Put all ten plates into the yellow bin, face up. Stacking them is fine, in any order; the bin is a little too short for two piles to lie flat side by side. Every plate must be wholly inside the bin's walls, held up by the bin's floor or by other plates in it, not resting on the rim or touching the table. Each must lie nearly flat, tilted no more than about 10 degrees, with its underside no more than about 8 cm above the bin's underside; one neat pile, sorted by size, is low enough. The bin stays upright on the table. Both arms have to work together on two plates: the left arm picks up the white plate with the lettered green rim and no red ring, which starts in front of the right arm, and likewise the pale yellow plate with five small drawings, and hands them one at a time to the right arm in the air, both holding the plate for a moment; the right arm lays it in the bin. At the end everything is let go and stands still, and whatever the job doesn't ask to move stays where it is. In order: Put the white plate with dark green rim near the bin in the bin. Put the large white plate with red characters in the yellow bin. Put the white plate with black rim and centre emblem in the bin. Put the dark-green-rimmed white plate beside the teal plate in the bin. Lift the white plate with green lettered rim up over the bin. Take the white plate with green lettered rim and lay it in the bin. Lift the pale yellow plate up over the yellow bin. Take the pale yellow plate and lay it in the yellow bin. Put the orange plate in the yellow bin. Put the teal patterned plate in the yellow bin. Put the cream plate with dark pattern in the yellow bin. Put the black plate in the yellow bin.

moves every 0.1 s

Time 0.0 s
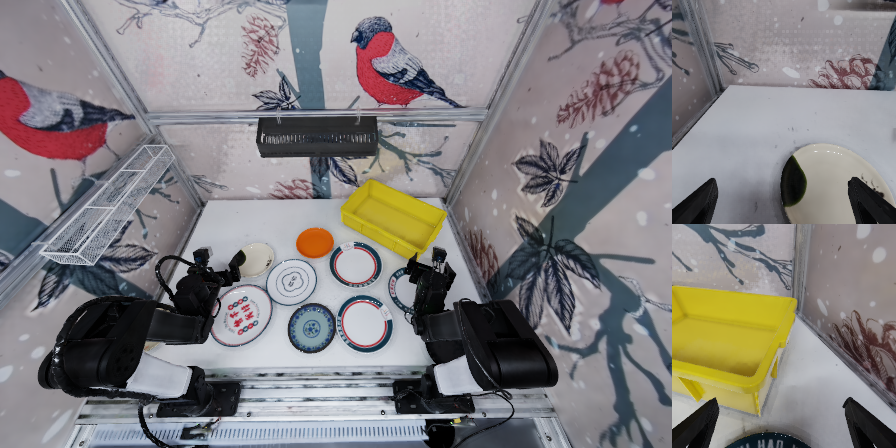C550 R575673356532516593594503467093 L400668361495522597600500505093

R493500498500499503500 L496496495499500502500
R485499496500497506500 L491492490498500505500
R480499493501495513492 L488487484496500512492
R478498492501493519492 L484486480493500518492
R478502491500492524490 L484492479488500523489
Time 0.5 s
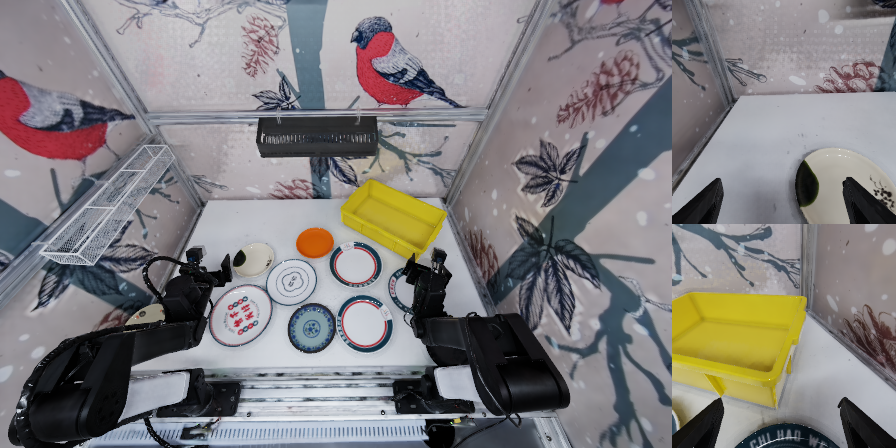C550 R570671355527516595595514471085 L396659357492520598599511506084

R476506492497490526494 L484499478484500525493
R473510492495490527491 L484505479481501526490
R472511491493489528494 L484503480481501527494
R472511491492490528491 L484498482481502527490
R471510492492490528493 L484495482482503527493
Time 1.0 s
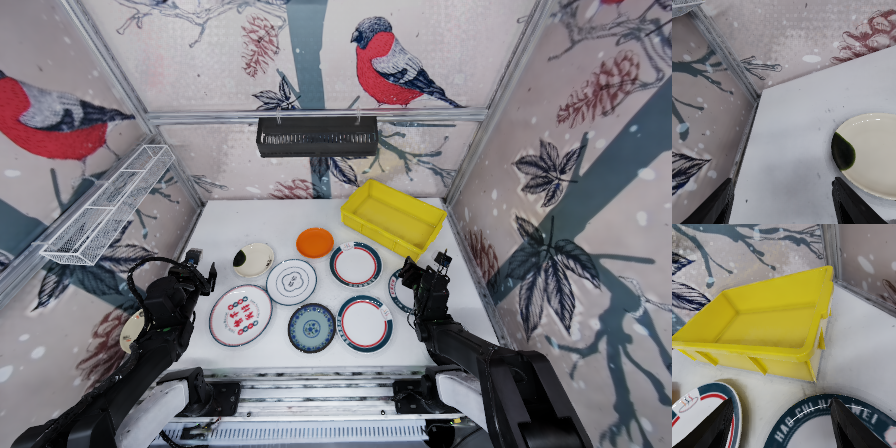C550 R561672352510525596588542480071 L390656349483531593591542503069

R471509493491491528490 L483494481481504526490
R471506494490491528493 L484494480481504526493
R471503494490491528490 L486493479481506525490
R470501494490492528493 L487492479481506525493
R470503493488493527490 L486491478481507525490
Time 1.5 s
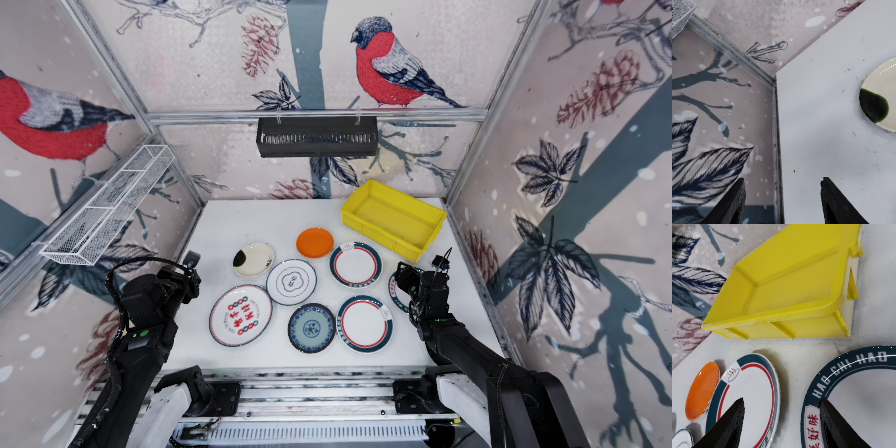C550 R550675348491537593572566480055 L383652342474543587573567489053

R470504493486493526493 L486489479481508524493
R471503493485494526490 L486488478481508524490
R470503492485494525493 L487487478481509523493
R470506491483495524489 L489487478481510523489
R470508491482495523493 L488487478481511522493
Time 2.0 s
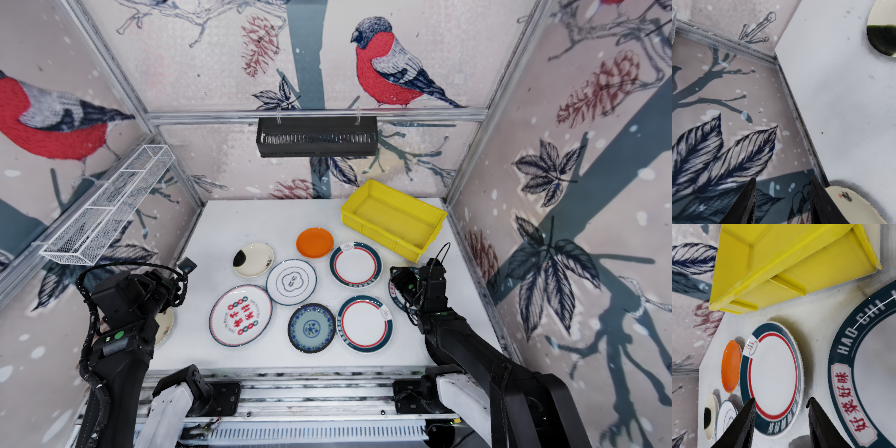C550 R540678345474548584552580470038 L376648334466552578551580469036

R471510491480496522489 L489486478481512521490
R473510491481497520493 L490487479482512519493
R478506493485498516500 L495490484485511515500
R481505494489498512500 L498493487489509510500
R484504496492499508500 L499494489492507506500
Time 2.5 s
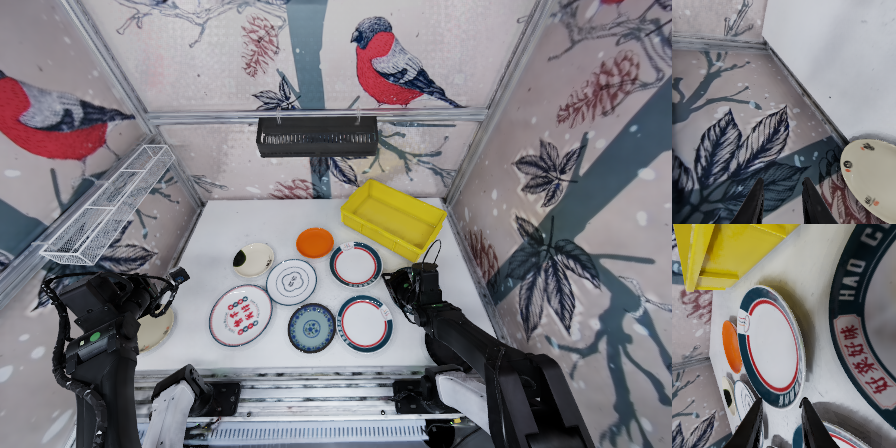C550 R533682341463558573537581455029 L372644327461558572530581450028

R485502498494499506500 L498493490494506504500
R487501499496499505500 L498490493496505503500
R489499501497499505500 L499490494497505503500
R492498502498499504500 L500491496499504502500
R491498502500499503500 L500491496500503501500
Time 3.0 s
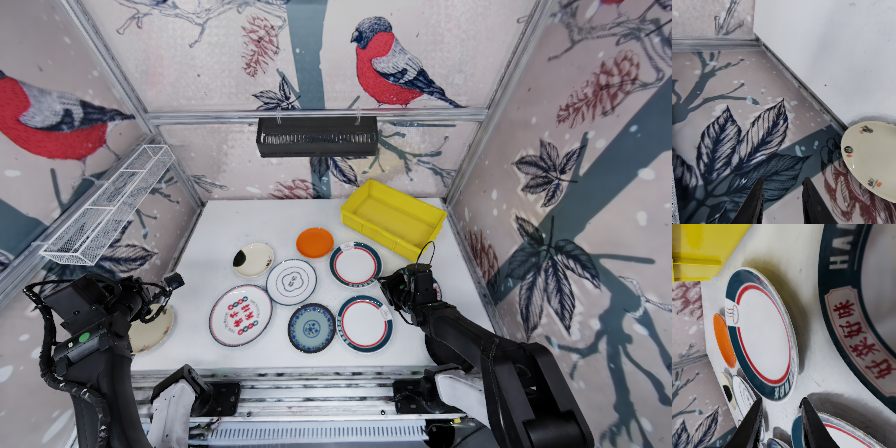C550 R530684340460561569534579449029 L370643325461560570525580445028

R490497502 L499490495
R491496503 L500489496
R495497503 L501490498
R498499502 L503492500
R499499502 L503492500
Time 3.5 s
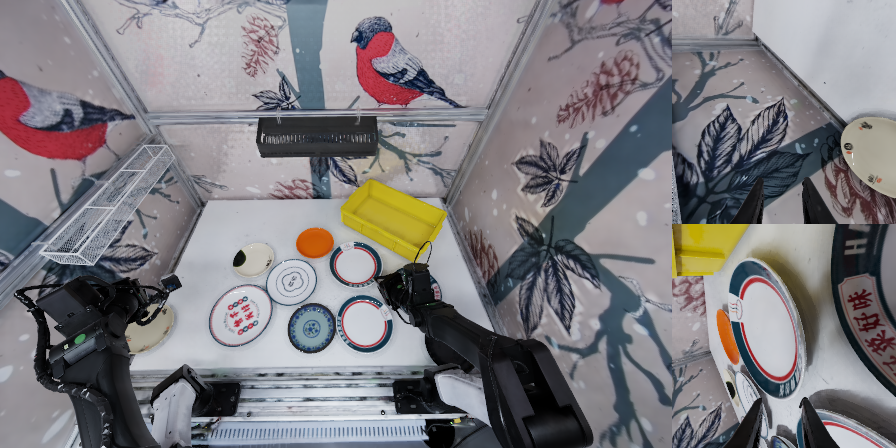C550 R527684340458559569533580450029 L370642323462561570525579444028

L502492500
L501492500
L501493500
L501496500
hold
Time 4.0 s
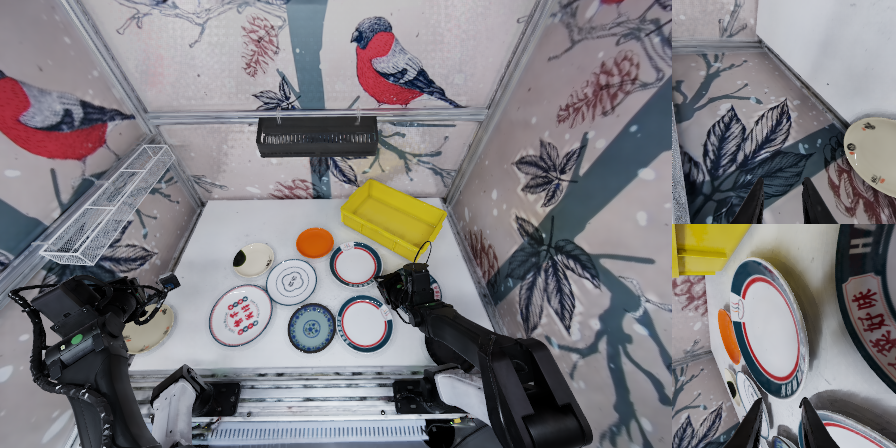C550 R527684340458559569532581451029 L370640323463560571524580445028

hold
hold
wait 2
R498509503
R497518506
R496527509
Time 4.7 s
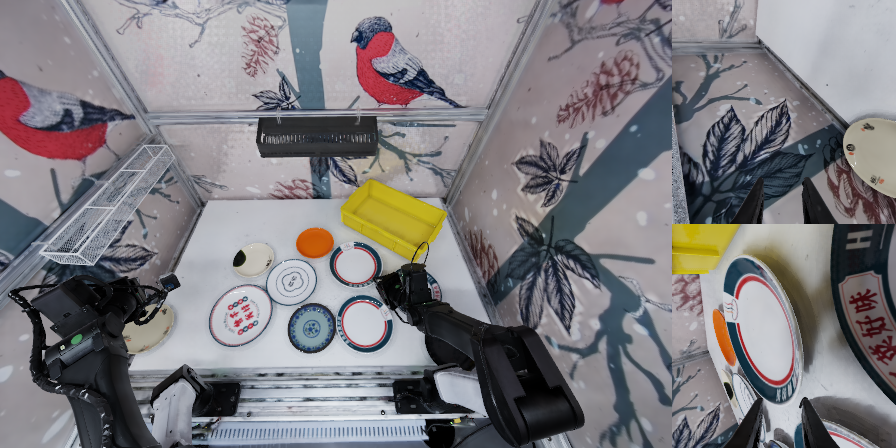C550 R526688341458561567533580449029 L370640323463560571524580445028

R496529512
R494518516503501500500
R492507520505501501500
R492498519506501501500
R494498517504501501500
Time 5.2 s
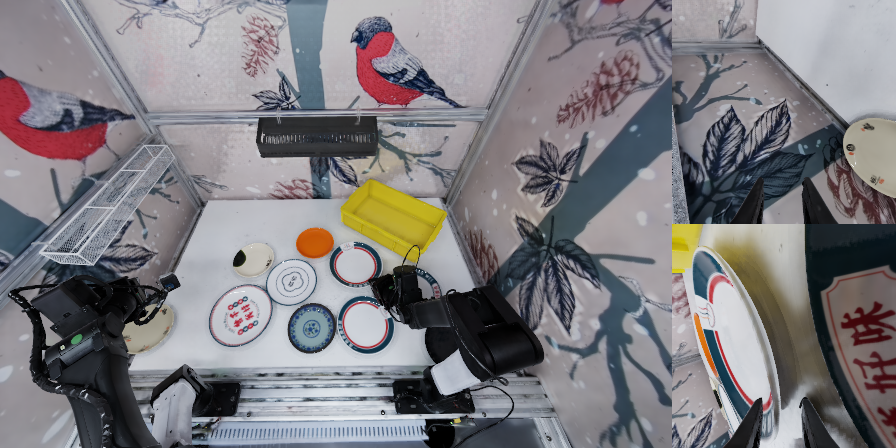C550 R524696344457561567533579449029 L370640323463560571524580445028

R497499511
R499499508
R500500505502501500484
R500502504501501500484
R501501503501501499478
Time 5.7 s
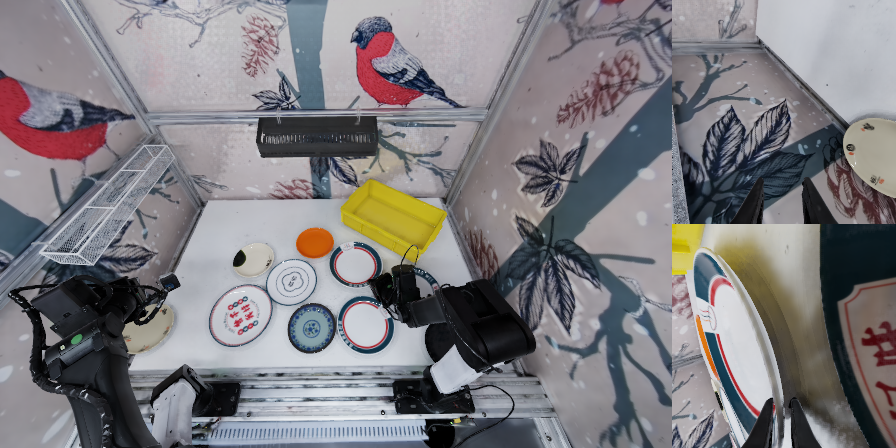C550 R523697346457560568532580450014 L370640323463560571524580445028

R501500503501501499487
R502500502
R502501501
R502501501
R502494501501501500496
R502486501
R502472501502501501496
R501459502503501501496
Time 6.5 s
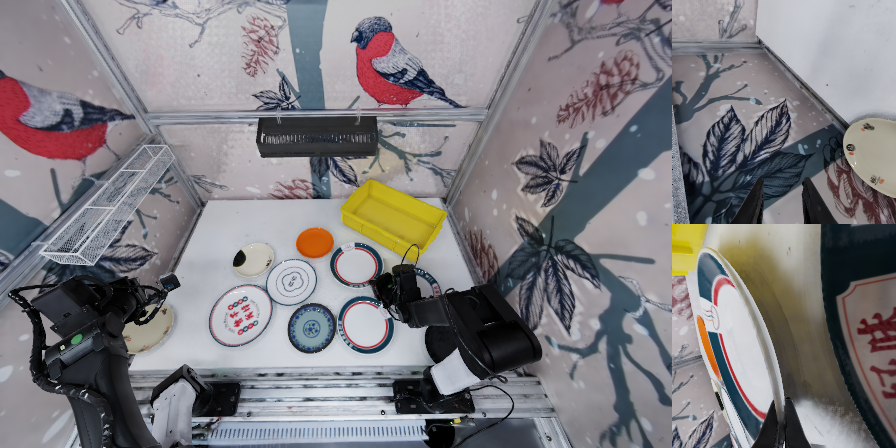C550 R523695345458561568533580449005 L370640323463560571524580445028

R500454504504500502496
R498454507505500502496
R498469506503500502496
R499482504
R499488504
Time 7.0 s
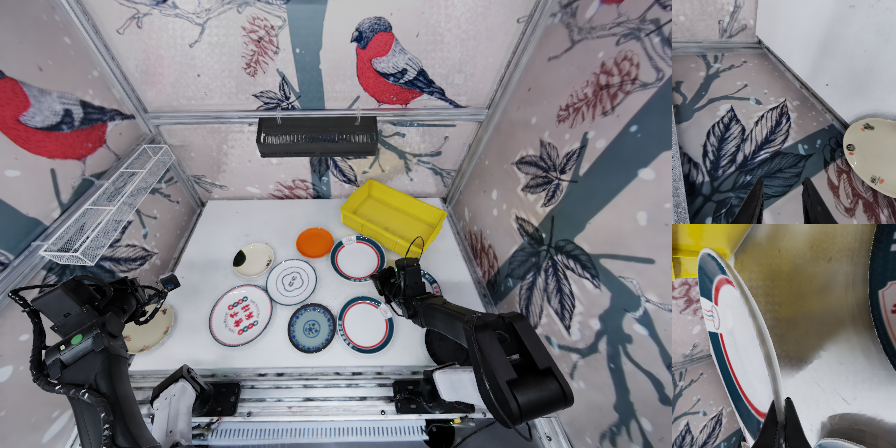C550 R524686345459560568532580449005 L370640323463560571524580445028

R498486506503499502496
R498483508505499502496
R497482510506499503496
R497482510507499503496
R497485507506499502496
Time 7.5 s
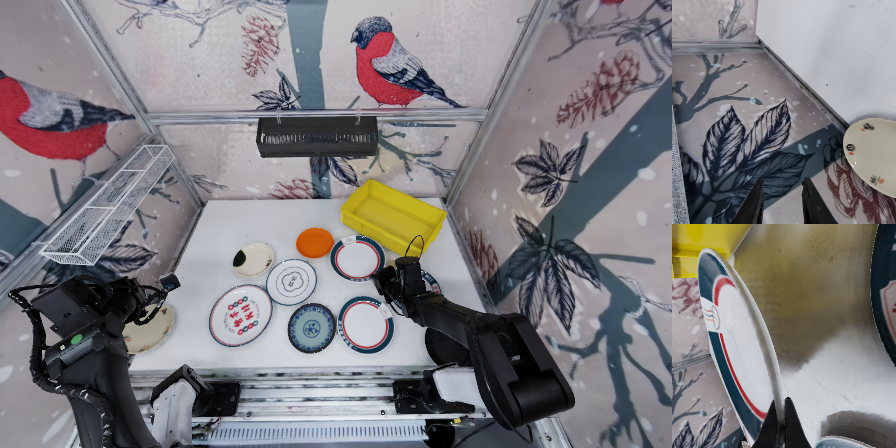C550 R523684346458560569532580450005 L370640323463560571524580445028

R497489505504499502496
R498493503503499501496
R498496502
hold
hold
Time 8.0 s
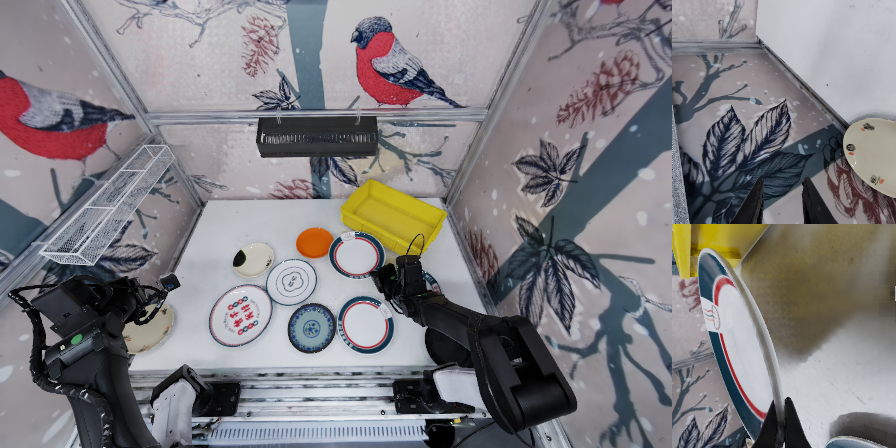C550 R523682347457557570531582453005 L370640323463560571524580445028

hold
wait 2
R501490500
R501479501
R504467507
R508463511498499499496
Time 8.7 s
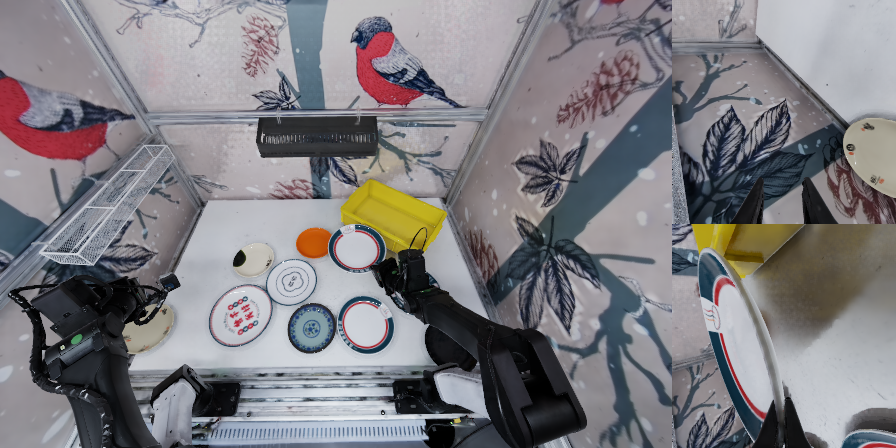C550 R523672350456553573530585456005 L370640323463560571524580445028

R514474517496498498496
R518486520493497498496
R519496521492496498496
R518504524490496498496
R516506525491495498496
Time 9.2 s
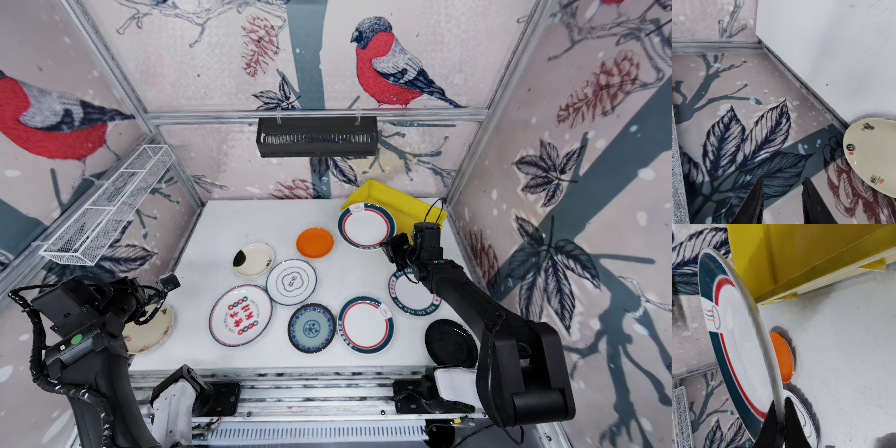C550 R530661362457552574530585458005 L370640323463560571524580445028

R516504526492495499496
R516505528494494500496
R517507529494495500496
R516509529494495500496
R516511530493495500496
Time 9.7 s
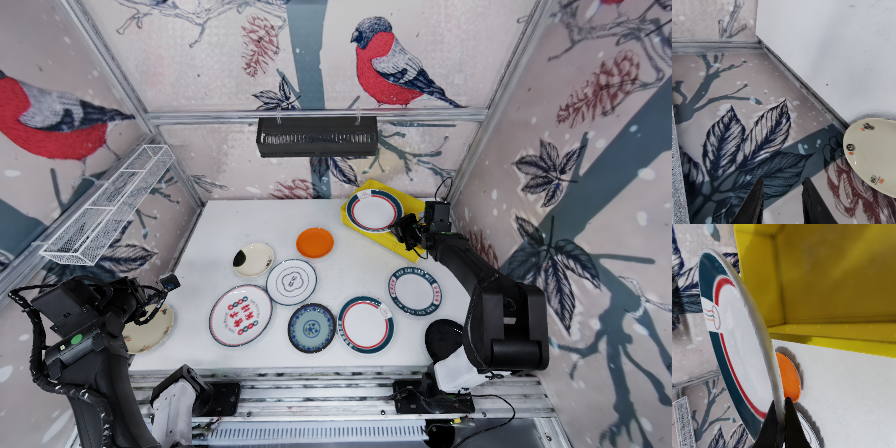C550 R539658378456554572533584457005 L370640323463560571524580445028

R516511530493495500496
R517513530493495501496
R517516529493495501496
R516518528492496500496
R514519525491496500496
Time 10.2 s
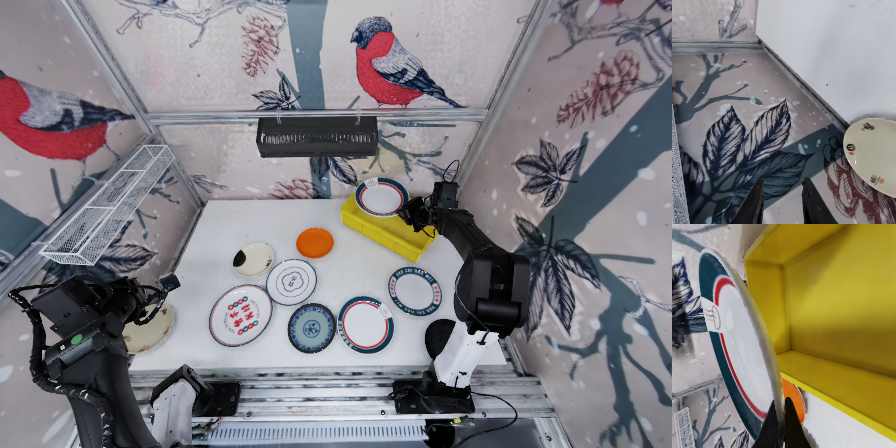C550 R548657395455554571535584458005 L370640323463560571524580445028

R509519516491497501496
R506522510491497501496
R505525506491497502496
R505526507491498502496
R505525506492498502496
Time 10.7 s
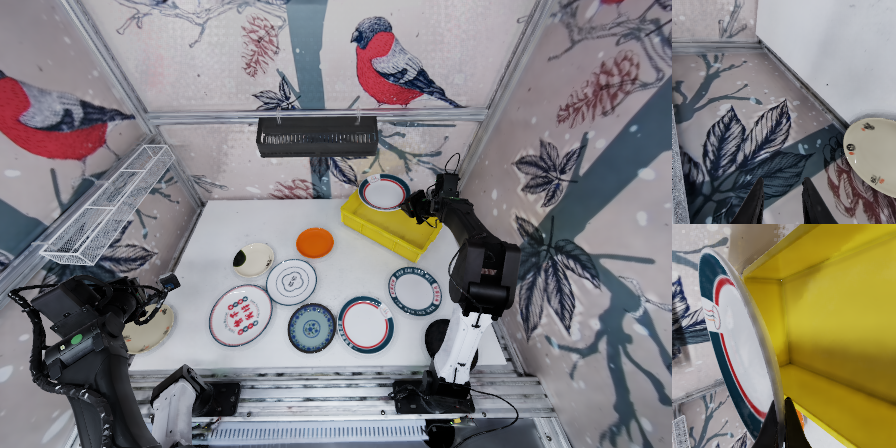C550 R552658402455556570537583457005 L370640323463560571524580445028

R503523502492498502496
R501522499493498502496
R499523498493498502496
R499524498493498502496
R499526499493498502496
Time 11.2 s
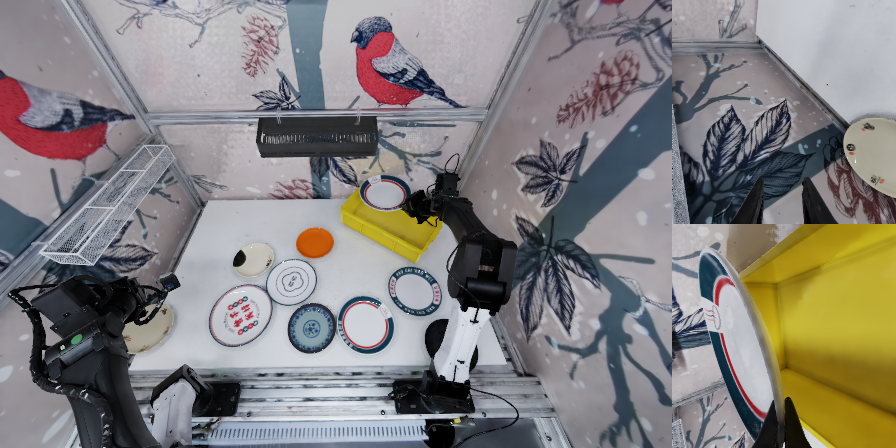C550 R553661404455558569537582456005 L370640323463560571524580445028

R500526499494498502496
R500524498494499502496
R500520498495499502496
R499518498495499503496
R499518497495499503496
R499518497495499503496
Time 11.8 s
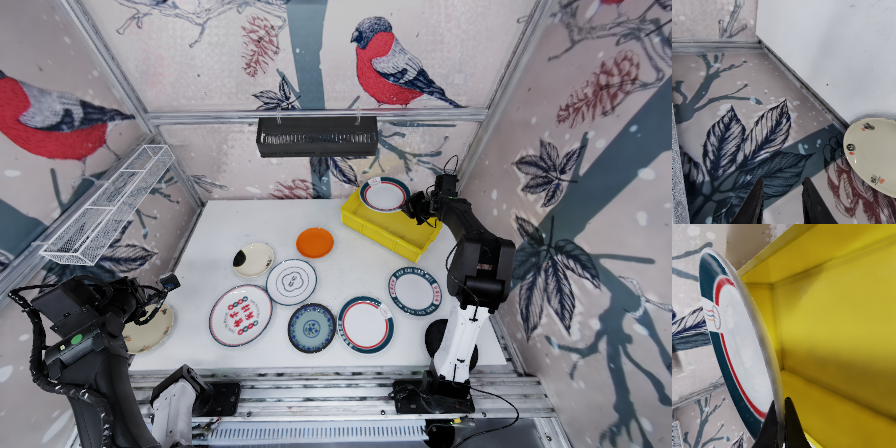C550 R553663405455558568537581455005 L370640323463560571524580445028

R499518497495499502496
R499516497495499502496
R498511497496499502496
R498505497
R499500497
